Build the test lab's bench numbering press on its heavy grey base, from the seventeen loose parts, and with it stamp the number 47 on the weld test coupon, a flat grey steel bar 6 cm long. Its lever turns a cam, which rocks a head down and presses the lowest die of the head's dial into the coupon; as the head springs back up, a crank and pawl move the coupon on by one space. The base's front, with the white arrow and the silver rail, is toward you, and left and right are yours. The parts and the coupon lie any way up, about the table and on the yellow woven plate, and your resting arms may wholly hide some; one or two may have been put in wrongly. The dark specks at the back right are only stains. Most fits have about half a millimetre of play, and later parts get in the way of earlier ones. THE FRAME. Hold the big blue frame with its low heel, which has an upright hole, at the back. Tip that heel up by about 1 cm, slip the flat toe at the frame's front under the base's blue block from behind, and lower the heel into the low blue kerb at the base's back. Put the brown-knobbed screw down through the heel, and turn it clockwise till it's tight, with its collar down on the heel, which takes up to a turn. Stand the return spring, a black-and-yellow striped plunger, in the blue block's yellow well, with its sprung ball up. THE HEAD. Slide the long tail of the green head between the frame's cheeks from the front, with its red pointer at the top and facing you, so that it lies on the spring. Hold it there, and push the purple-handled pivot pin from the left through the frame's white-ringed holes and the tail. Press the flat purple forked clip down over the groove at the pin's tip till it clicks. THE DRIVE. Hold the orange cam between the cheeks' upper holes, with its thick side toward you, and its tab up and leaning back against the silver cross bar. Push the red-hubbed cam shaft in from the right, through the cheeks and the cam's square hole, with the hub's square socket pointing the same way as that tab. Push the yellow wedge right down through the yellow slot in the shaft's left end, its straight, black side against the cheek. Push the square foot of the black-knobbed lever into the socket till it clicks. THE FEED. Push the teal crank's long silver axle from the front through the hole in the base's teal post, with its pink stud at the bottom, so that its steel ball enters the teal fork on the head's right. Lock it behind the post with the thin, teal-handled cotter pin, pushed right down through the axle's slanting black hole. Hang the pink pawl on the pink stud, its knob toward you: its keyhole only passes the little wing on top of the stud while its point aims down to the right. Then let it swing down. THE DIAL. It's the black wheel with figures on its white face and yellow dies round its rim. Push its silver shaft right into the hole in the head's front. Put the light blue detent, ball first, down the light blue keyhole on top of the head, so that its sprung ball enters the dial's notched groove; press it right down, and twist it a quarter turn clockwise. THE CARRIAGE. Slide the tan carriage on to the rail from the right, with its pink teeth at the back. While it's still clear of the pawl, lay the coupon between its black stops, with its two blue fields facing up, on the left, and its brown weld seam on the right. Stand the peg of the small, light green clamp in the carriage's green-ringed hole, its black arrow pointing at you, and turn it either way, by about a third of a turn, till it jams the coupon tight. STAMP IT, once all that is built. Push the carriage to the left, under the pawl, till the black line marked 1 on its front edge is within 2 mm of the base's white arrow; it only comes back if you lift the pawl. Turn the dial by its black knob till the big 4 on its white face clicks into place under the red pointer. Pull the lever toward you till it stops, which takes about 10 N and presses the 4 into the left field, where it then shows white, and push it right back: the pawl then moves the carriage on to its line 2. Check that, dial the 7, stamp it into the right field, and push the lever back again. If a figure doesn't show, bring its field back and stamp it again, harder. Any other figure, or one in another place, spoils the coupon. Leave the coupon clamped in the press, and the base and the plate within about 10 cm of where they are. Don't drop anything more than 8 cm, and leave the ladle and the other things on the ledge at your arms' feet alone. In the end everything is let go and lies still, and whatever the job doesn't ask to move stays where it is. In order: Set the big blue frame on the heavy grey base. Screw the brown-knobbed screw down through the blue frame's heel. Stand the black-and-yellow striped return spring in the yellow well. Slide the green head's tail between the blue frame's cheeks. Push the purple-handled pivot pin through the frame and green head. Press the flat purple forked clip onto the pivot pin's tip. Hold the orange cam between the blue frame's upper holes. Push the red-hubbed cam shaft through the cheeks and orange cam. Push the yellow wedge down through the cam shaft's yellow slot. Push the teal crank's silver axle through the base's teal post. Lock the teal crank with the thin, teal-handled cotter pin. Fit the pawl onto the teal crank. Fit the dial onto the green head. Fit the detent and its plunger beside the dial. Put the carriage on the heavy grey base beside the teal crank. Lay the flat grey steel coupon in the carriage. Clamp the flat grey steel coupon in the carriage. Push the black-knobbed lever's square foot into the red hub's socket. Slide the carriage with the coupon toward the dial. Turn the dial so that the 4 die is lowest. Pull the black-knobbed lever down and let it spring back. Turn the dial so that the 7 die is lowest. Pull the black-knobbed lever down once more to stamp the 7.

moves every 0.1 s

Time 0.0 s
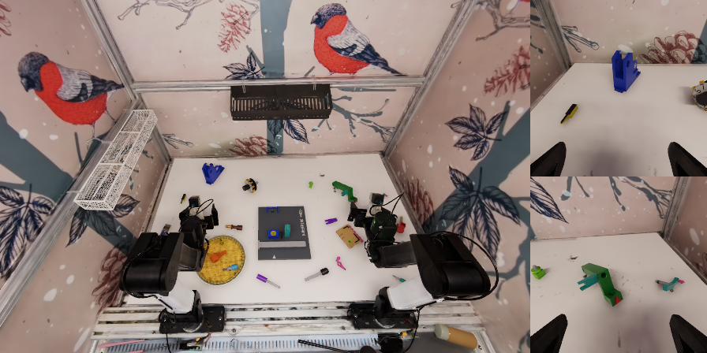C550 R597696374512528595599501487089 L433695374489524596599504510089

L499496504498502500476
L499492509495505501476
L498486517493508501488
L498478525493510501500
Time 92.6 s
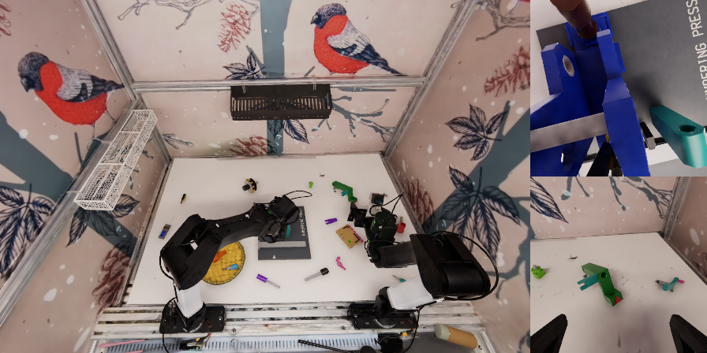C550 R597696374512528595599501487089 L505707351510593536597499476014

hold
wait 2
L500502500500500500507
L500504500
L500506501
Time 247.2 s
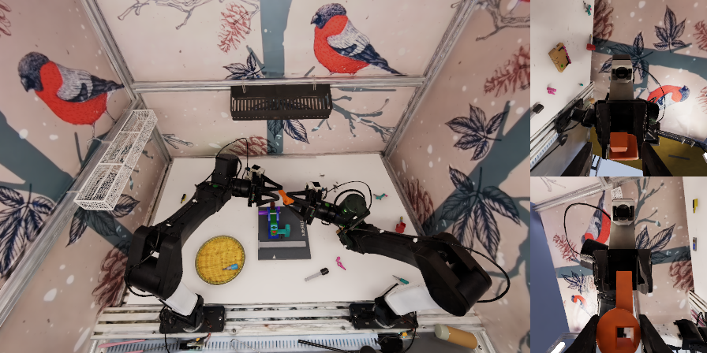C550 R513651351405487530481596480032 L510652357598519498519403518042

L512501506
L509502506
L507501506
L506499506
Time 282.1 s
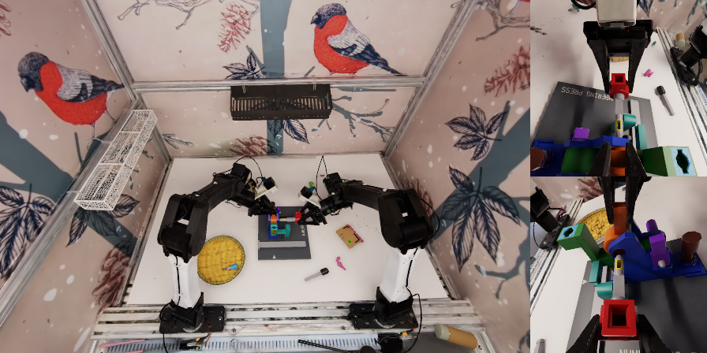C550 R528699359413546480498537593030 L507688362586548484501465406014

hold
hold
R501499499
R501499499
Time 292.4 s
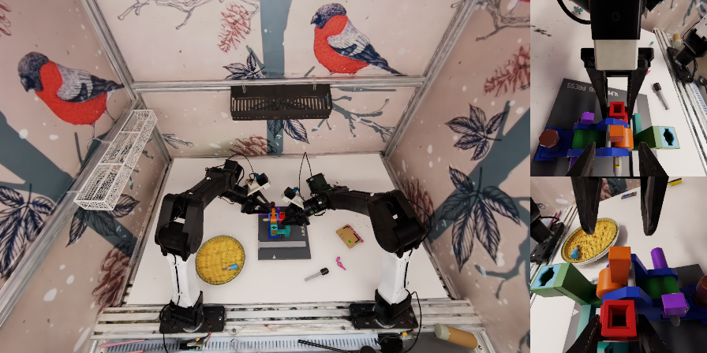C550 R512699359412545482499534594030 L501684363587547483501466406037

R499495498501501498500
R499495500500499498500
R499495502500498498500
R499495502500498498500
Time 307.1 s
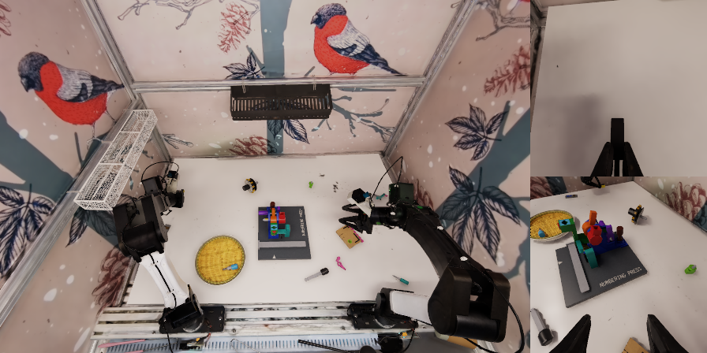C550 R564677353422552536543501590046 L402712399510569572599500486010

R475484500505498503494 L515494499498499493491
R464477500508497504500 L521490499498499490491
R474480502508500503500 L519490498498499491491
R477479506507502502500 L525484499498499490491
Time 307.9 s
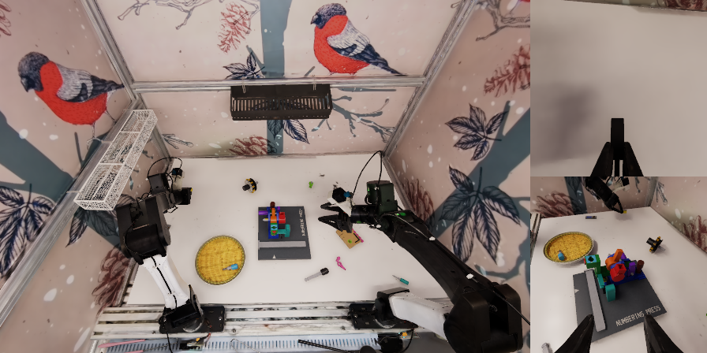C550 R543668350415544531533498594041 L413708398520569569598483489010

R475472514509506501500 L532478495495498485491
R469466514511505502500 L537474496495498483491
R476467515511505502500 L531474497497498486491
R476464518513506503500 L530473498497497486491
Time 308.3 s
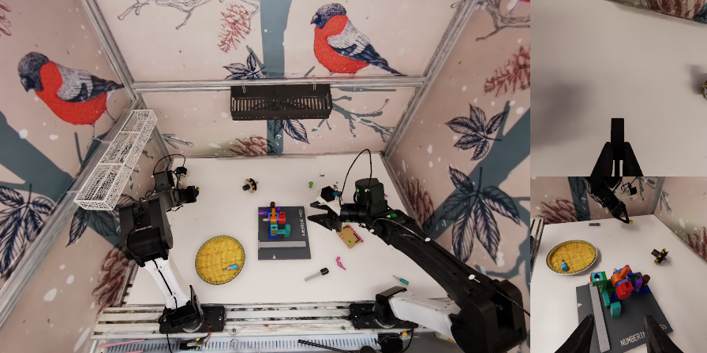C550 R533663349414542530531495595041 L423705397529569566595470491010

R473463518513506504500 L531472497495497486491
R466461517514504505500 L535471496494497484491
R474464518513505505500 L529473497496498487491
R487471519511507504500 L532470496495497485491
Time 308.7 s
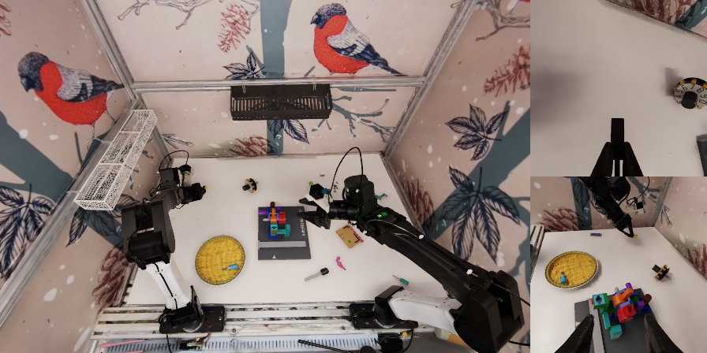C550 R524658349413538530529491595041 L431701396535569563591459494010

R497476518509507503500 L536469494493497483491
R500479517508507502500 L536469494492497484491
R500480515508506502500 L541466493491498483491
R499481514508505502500 L541466491490497482491
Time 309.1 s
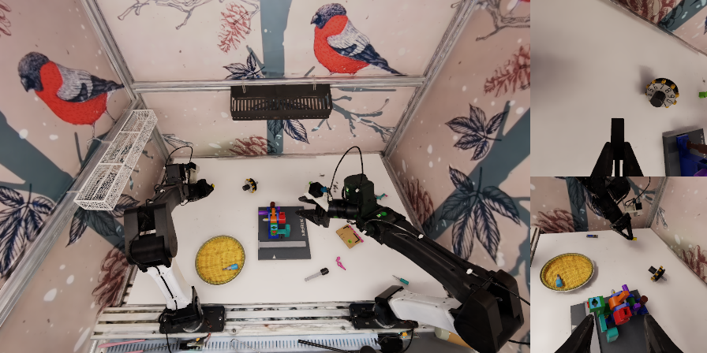C550 R524657350413537533532489594041 L442696394545568558583445500010

R499481513508505502500 L536469490490497483491
R499483511507504502500 L538469488489497483491
R500489508505503502500 L540468487487497482491
R500495504 L536470488488497484491
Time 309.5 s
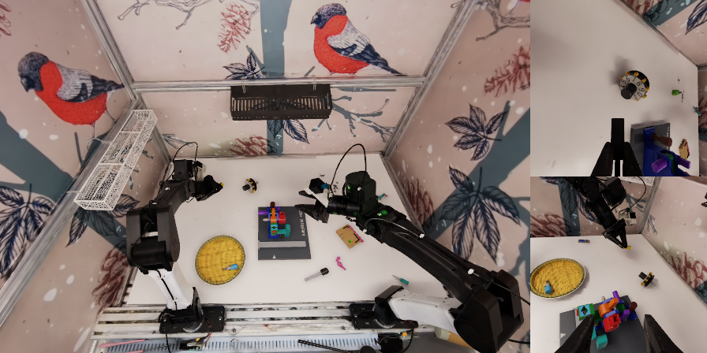C550 R523653353414534538535484592041 L451691392552566553575434508010

R500498501 L538468486487497484491
L538467484486497483491
L533470485487498485491
L535468484486498485491
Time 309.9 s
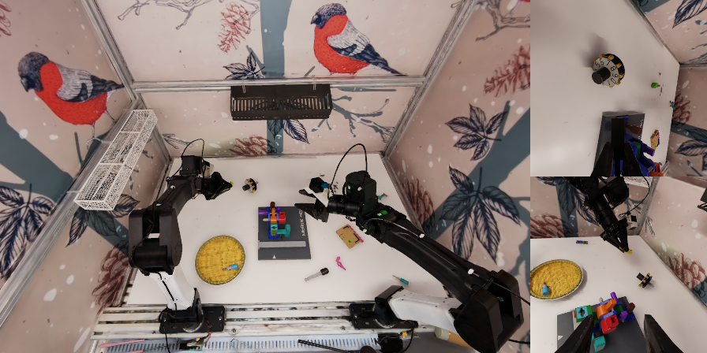C550 R523652354414533540536483592041 L463685389561564546565426517010

L537468482484497484491
L532471483486498487491
L535469481484498486491
L535468480482498486491
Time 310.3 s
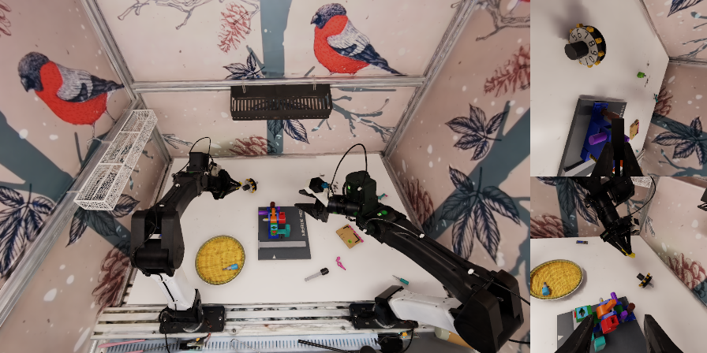C550 R523652354414533539536483592041 L473679385569562538554421530010

L529472482485498488491
L532471478483499487491
L533470476480498487491
L526472480483498489491
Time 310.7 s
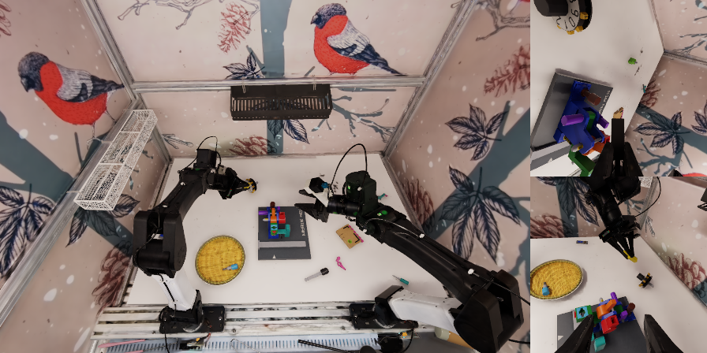C550 R523652354414533539536483592041 L483674381575559530545422543010

L530470478482499489491
L531471475478499488491
L535468471475499487491
L537467469473500487491
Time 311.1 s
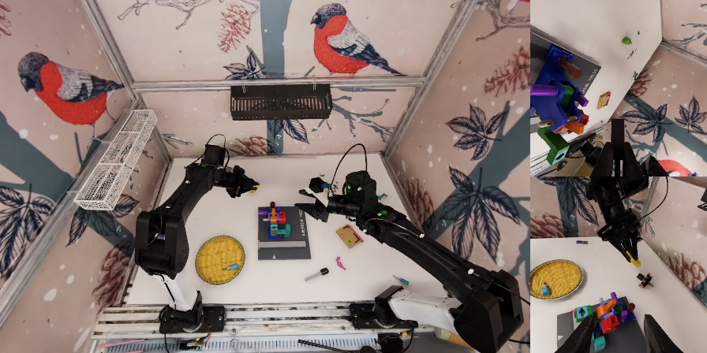C550 R523652354414533539536483592041 L492668376581555521537426556010

L535470467470499488491
L532472467469499489491
L530475467468499490491
L528477467467500492491
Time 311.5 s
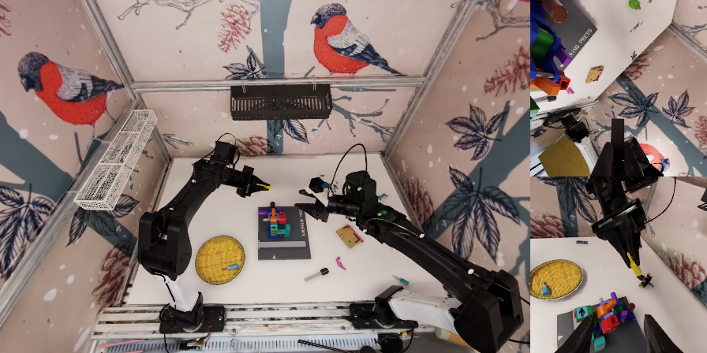C550 R523652354414533539536483592041 L502661369586550508530438572010

L526477467466500493491
L524479469466501494491
L517489475471501496491
L514494477472501497491
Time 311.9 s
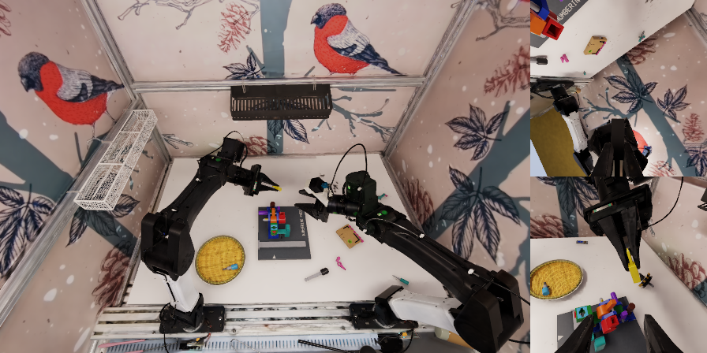C550 R523652354414533539536483592041 L509654363589545497527453584010

L512495478473501498491
L513493478474501498491
L511493481479501499491
L509494483480502499491
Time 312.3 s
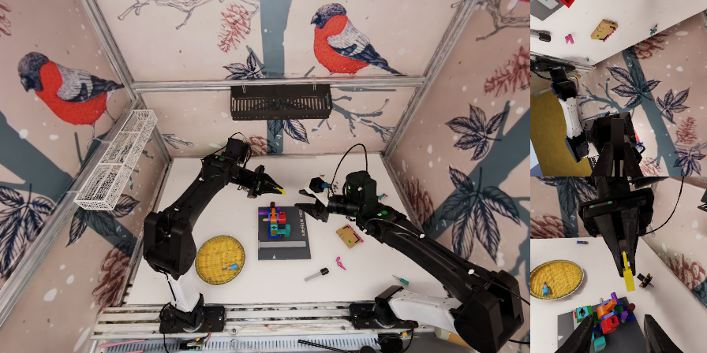C550 R523652354414533539536483592041 L512652359590543490526466590010

L507495484482502500491
L507496484482502500491
L507497483482502500491
L508496483481502500491
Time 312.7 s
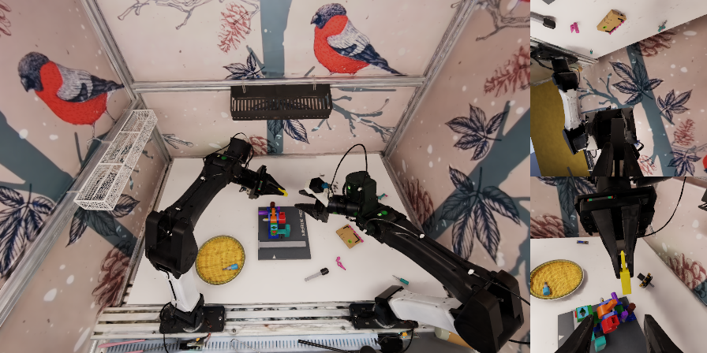C550 R523652353414533539536483592041 L513651357590541486527474593010

L508496484482502500491
L506497487484501500491
L504498488487501500491
L502499490489501501491
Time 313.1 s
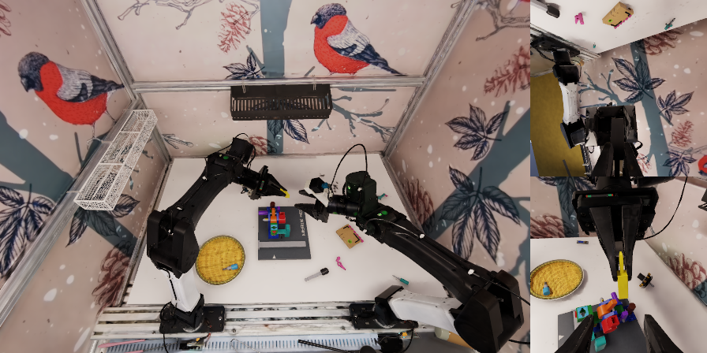C550 R523652353414533539536483592041 L514650355590540483527480594010

L502499491490501501491
L502499491490501501491
L502499492491501500491
L502500493492501500491
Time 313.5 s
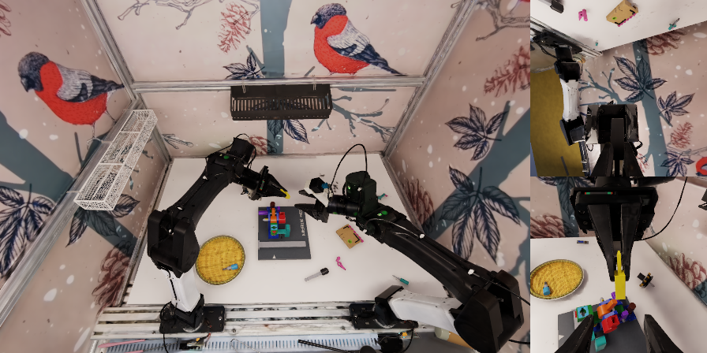C550 R523653353414533539536484592041 L515649354590539481527484595010

L501500495494501500491
L501500497497501500491
hold
hold
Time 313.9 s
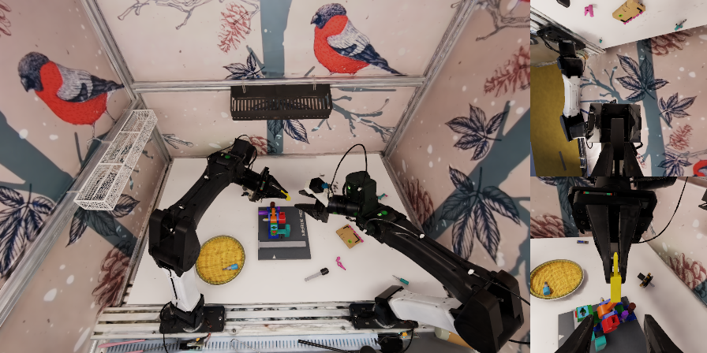C550 R523653353414533539536484592041 L515650353590538478528488595010

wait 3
R495502502499499499500
R489504504498498499500
R485505506497497498500
R483505509497497498500
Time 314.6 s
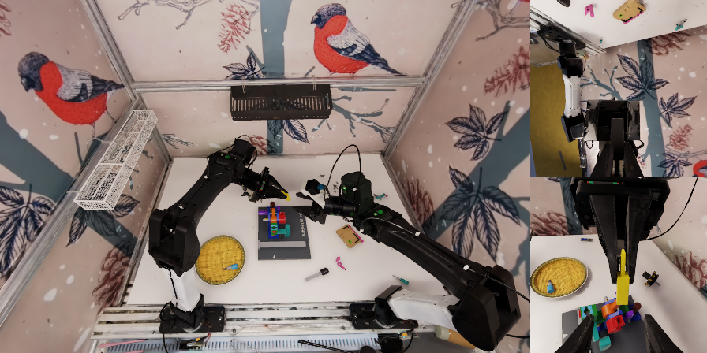C550 R521655353414535536533485593041 L515649353590538478528489595010

R487498510
R489494509500498500500
R490494508
R489495508500498500500
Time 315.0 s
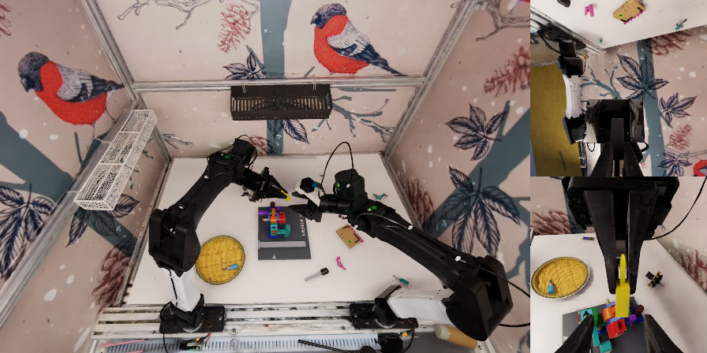C550 R518657354413537533531488594041 L515649353590538478528488595010

R489497508
R489497509500498500500
R489497508
R491495507
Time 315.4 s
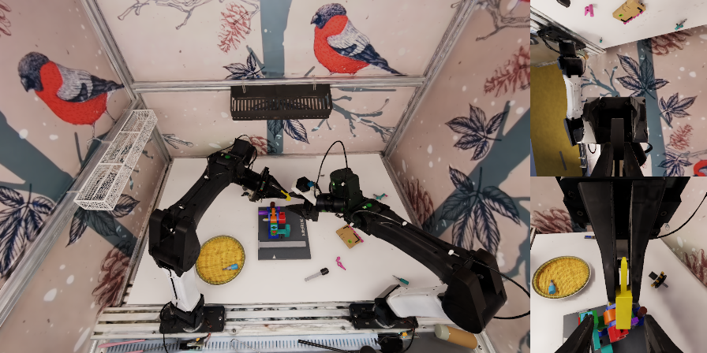C550 R516658355413539531529489595041 L515649353590538478528488595010

R493493506
R495491507
R495491507
R495492507
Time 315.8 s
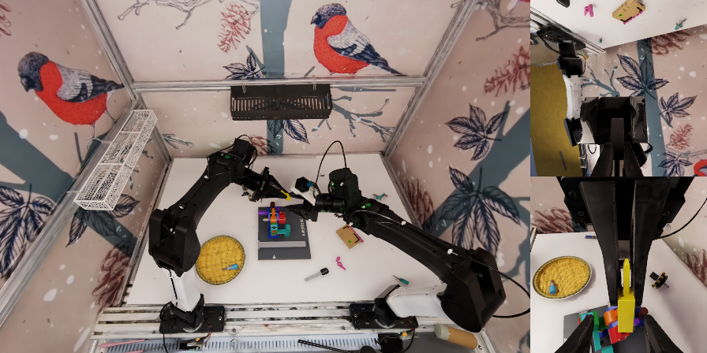C550 R515658355413539531529489595041 L515649353590538478528488595010

R495493506
R497494505
R498496503
R499497502
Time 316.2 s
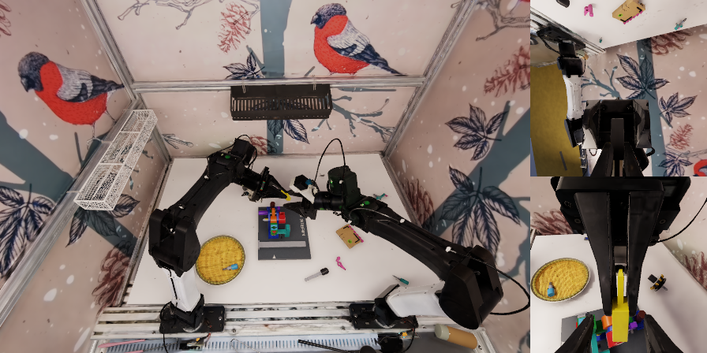C550 R514657356413538531529488595041 L515649353590538478528488595010

R499498502
hold
hold
hold
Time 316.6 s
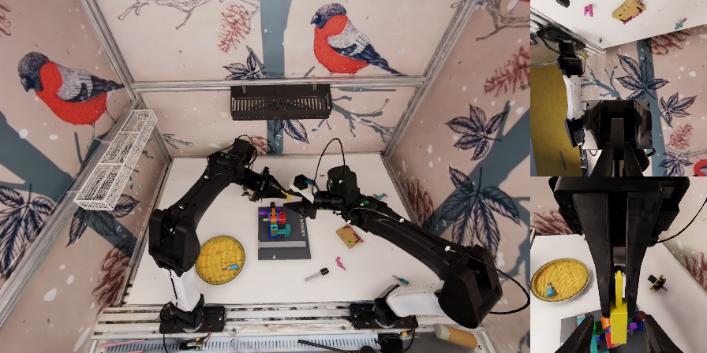C550 R514657356413538531529488595041 L515649353590538478528488595010

hold
hold
R500499500500500499460
R500500500500500499460
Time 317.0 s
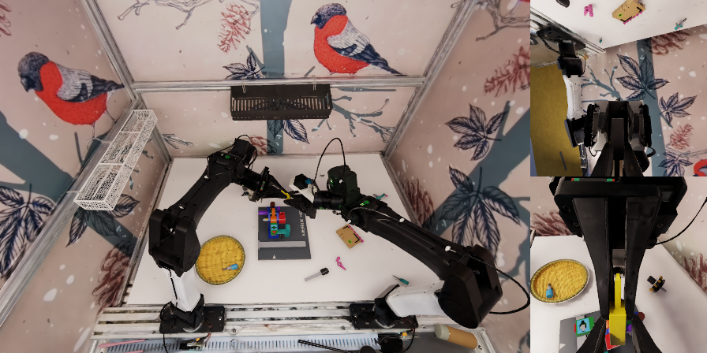C550 R514656357413538531529488595015 L515649353590538478528488595010

R501501499500500499482
R501501500500500499491
R501501500500500499491
R501501500500500499491
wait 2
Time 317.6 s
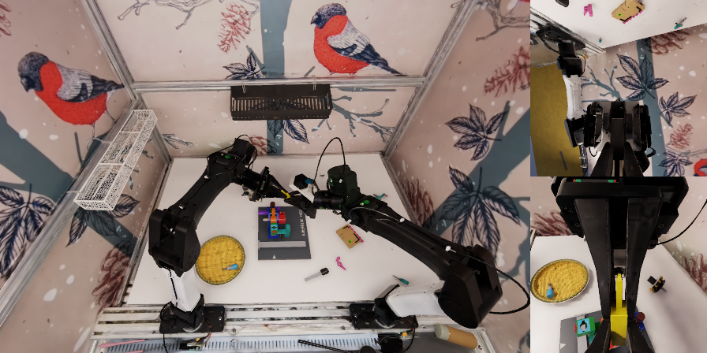C550 R514656356413538531529488595010 L515649353590538478528488595010

hold
hold
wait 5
L500501500499499501514
L500501500499499501512
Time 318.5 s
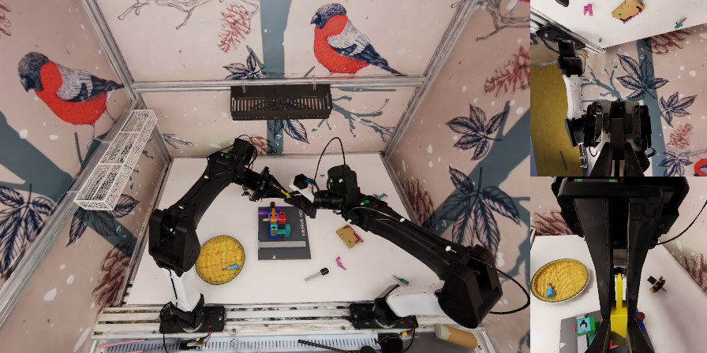C550 R514656356413538531529488595011 L515649353590538478528488595011

L500501500500500501510
hold
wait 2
L492498502
L486494504500500499500
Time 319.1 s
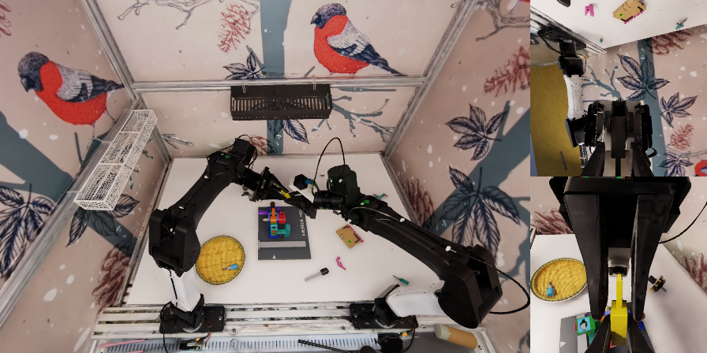C550 R514656356413538531528487595011 L515648353590538478529487595022

L482493504
L481496505
L484499503
L491501500497501499500
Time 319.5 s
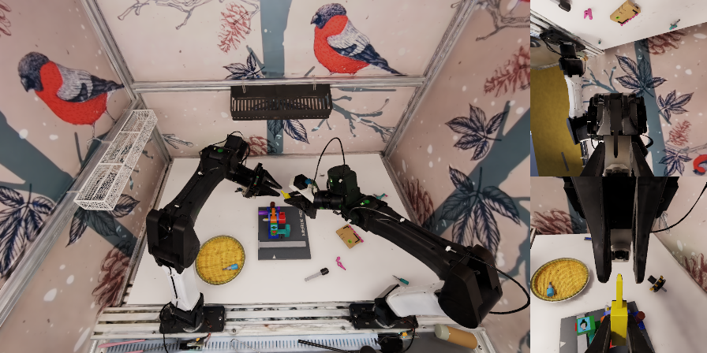C550 R514656356413538531528487595011 L510646355590540480528486595022

L493500500497502499500
L492499500497501498500
L491498502497501498500
L490498502497500498500
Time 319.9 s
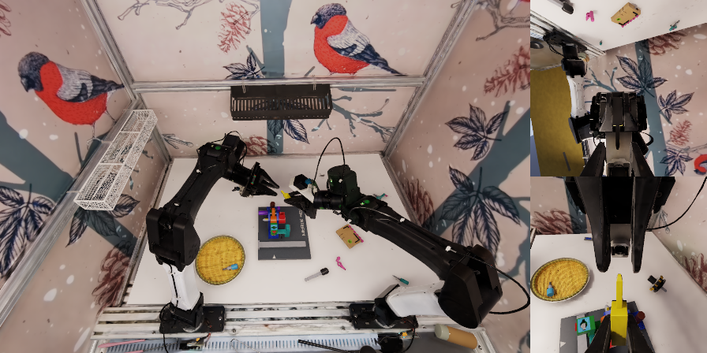C550 R514656356413538531528487595011 L507646355589540479528485595022

L491497502497501498500
L493498501497501497500
L496500501496501497500
L498501500496500497500
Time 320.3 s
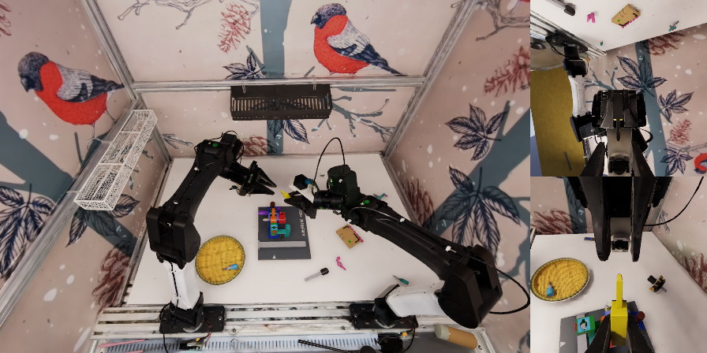C550 R514656356413539531528487595011 L505645355589541479529485595022

L499501501496500497500
L500500501497500497500
L500500501497500497500
L500500501497500497500
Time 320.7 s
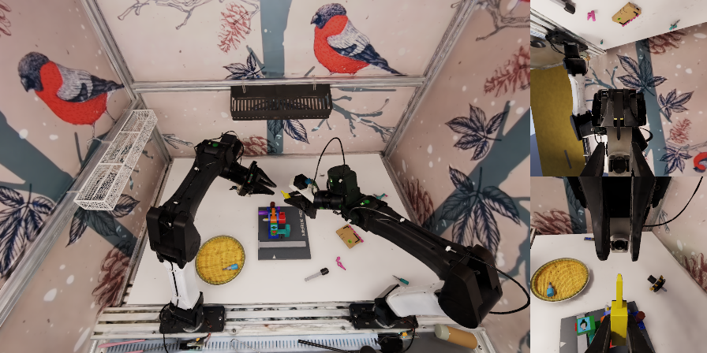C550 R514656356413539531528488595011 L505645355590539479529485595022

L500501501497500498500
hold
hold
hold
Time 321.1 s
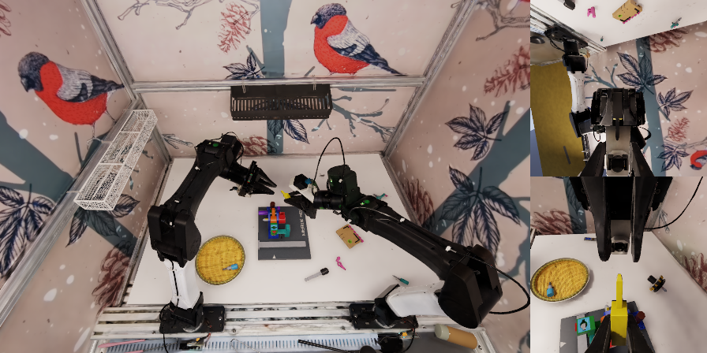C550 R514656356413538531528488595011 L506645355590537478529487595022

hold
hold
R500506496500497493491
R499511491500493487491
R499516485500490480491
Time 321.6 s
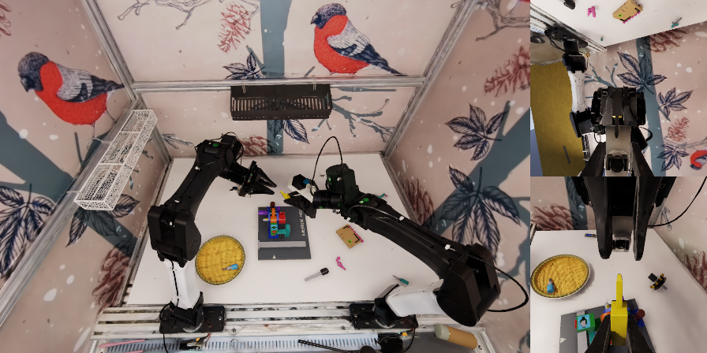C550 R513657356414543529526486596010 L505645355590537478529487595022

R500519478501487477491
R502525471500486474491
R505530467499486472491
R506534464499486471491
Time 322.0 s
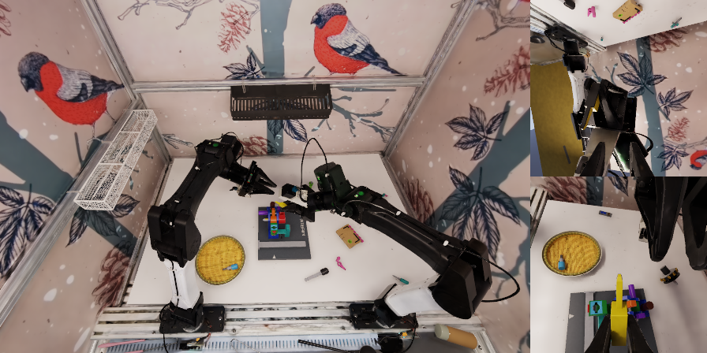C550 R511661349422560520510480598011 L505645355590537478529487595022

R507535463499486471491
R509537462499486471491
R509537463500487471491
R510538463500487472491
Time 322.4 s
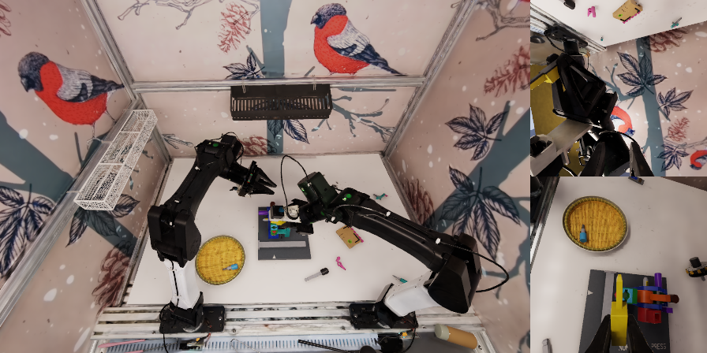C550 R510669340435575511494480598011 L505645355590537478529487595022

R511539464500487472491
R512529475500491479491
R512529477500491479491
R511531476500491479491
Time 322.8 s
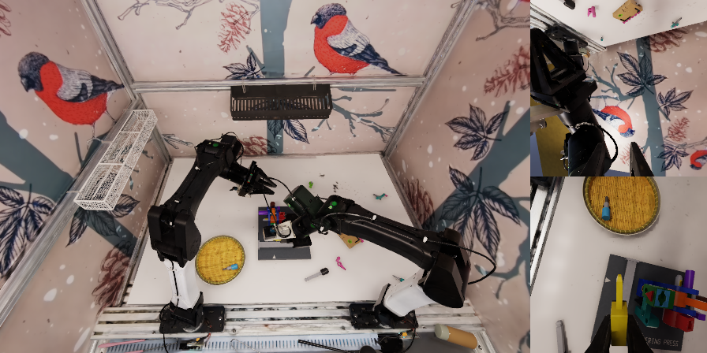C550 R510680331453588506478482596011 L505645355590537478529487595022

R510529478500491481491
R511534477499490480491
R513537479500491479491
R514537480499491480491
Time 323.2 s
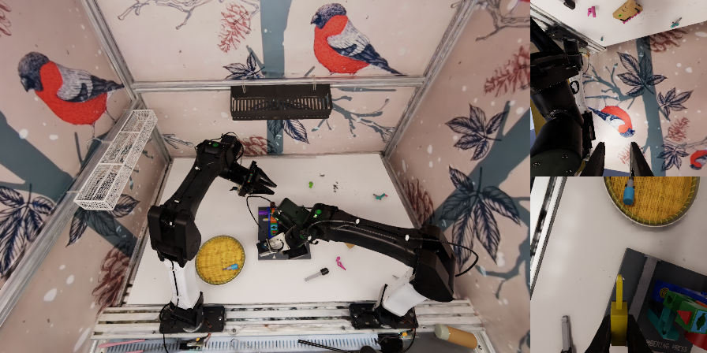C550 R509689325466594504468484593011 L505645355590537478529487595022

R514542478499490479491
R517545479499490478491
R518548479499490478491
R518549481499491478491
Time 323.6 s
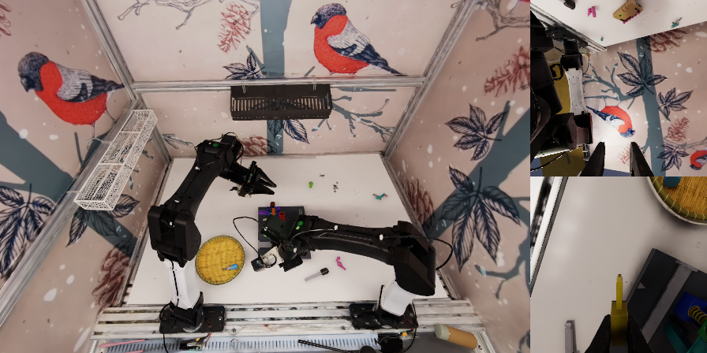C550 R509699321479598502459489591011 L505645355590537478529487595022

R517544486499492481491
R516537489499492483491
R516531490499493485491
R517525491499494487491
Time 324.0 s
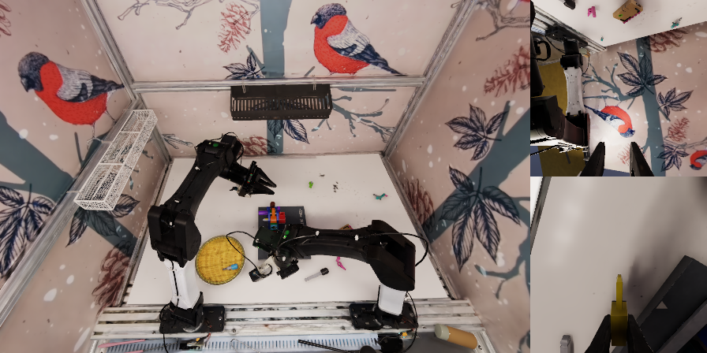C550 R509711318491600502454494588011 L505645355590537478529487595022

R517521492498495490491
R517518493498496491491
R518518492498496491491
R518515492497496491491
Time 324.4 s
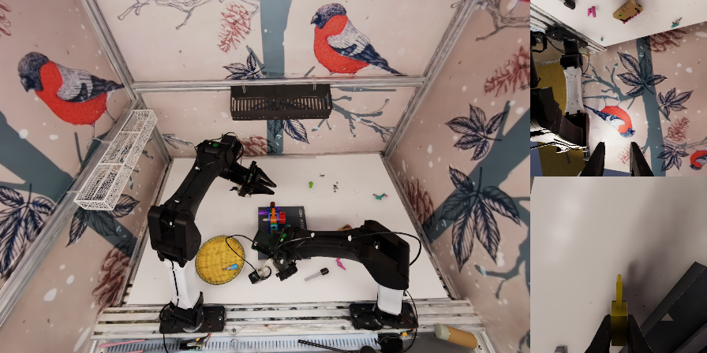C550 R508715318493600503452494588011 L505645355590537478529487595022

R518515491497496492491
R518515491497496492491
R518516491497496492491
R518517491497497491491
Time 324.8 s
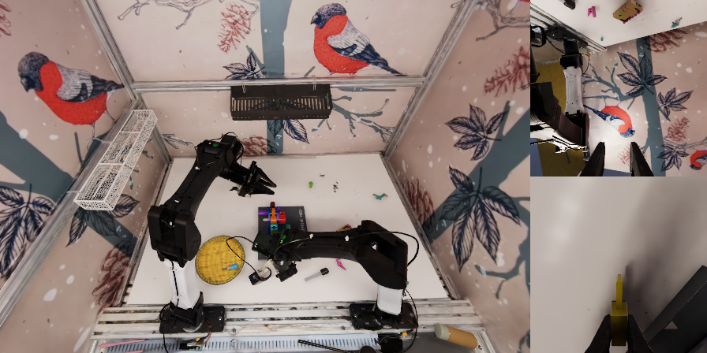C550 R508718318492600504452493587011 L505645355590537478529487595022

R518514491497497491491
R519511491497497491491
R519508491497497492491
R519508491497497492491
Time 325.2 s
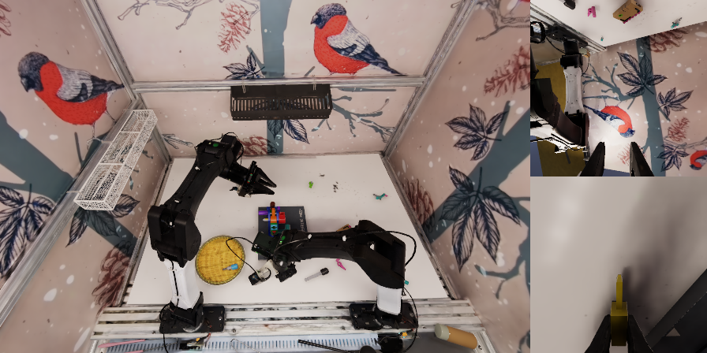C550 R508719318492600504452493587011 L505645355590537478529487595022

R520508490496497491491
R519507491496497491491
R517506491497497492491
R515505492497497493491
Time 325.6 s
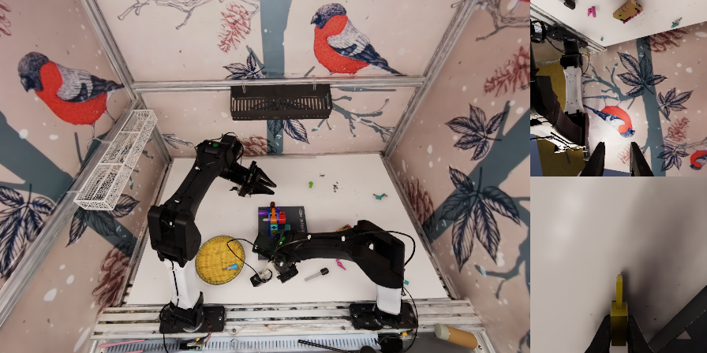C550 R510720317496600502450496587011 L505645355590537478529487595022

R511503494498498495491
R506501498499499497491
R502500499
hold
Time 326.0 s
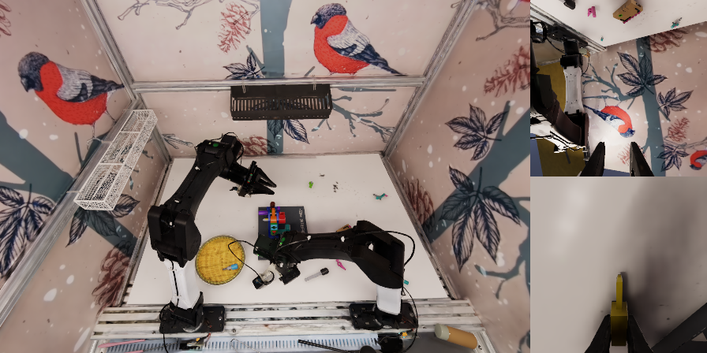C550 R512721316499600501449498586011 L505645355590537478529487595022

hold
R501500500500500500526
R501500500500500500526
R501500500500500500520
